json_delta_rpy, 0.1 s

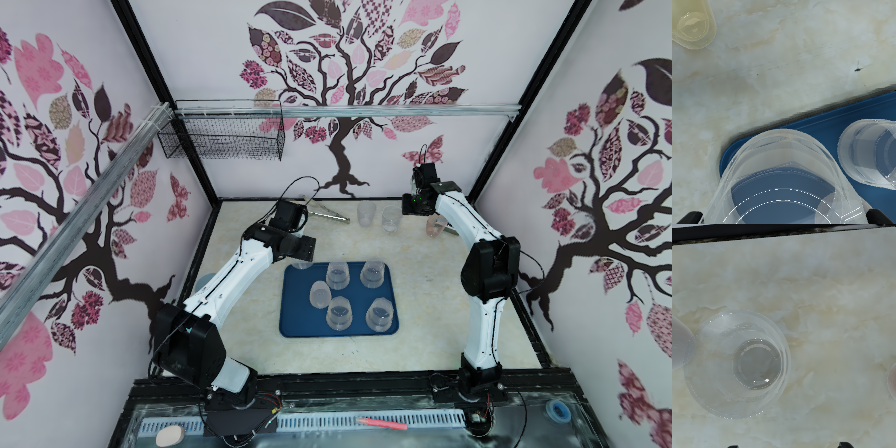R 535 -221 167, 55 4 -83, -5 -100 -8, 40. L 354 161 199, 52 -17 -84, -30 -96 1, 71. Camera -132 69 878, 64 -2 -76, -3 -100 1

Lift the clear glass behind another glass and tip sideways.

{"left": {"position": {"x": -0.7, "y": 0.5, "z": -0.2}, "rotation": {"roll": 0.1, "pitch": 0.2, "yaw": 0.0}, "grip": 0.34}}
